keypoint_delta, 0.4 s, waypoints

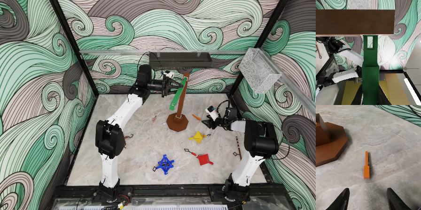R 340 826 583, -55 57 60, 72 -3 69, 58. L 113 474 521, 99 0 -14, 0 -100 1, 20. Camera 876, 0 76 65, 100 -1 0

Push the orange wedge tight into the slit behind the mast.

R500500500497500497503500503 L503500512500520499500481499
